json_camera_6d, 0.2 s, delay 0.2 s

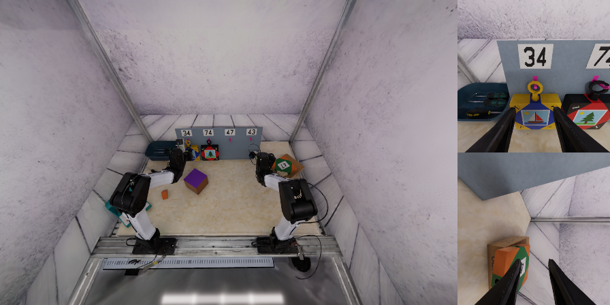R 261 32 939, 49 -39 78, 26 -79 -56, 39. L -276 -27 955, -3 -60 80, 100 -3 1, 55. Camera 893, 0 -66 -75
{"right": {"position": [0.261, 0.032, 0.939], "rotation": [-0.834, -0.476, 0.279, 0.262, -0.787, -0.558], "gripper": 0.039}, "left": {"position": [-0.276, -0.027, 0.955], "rotation": [-0.019, -0.797, -0.603, 0.999, -0.033, 0.013], "gripper": 0.055}}

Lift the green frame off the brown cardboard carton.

{"right": {"position": [0.260, 0.069, 0.940], "rotation": [-0.699, -0.593, 0.399, 0.093, -0.628, -0.773], "gripper": 0.064}, "left": {"position": [-0.276, -0.027, 0.955], "rotation": [-0.018, -0.797, -0.603, 0.999, -0.033, 0.013], "gripper": 0.055}}
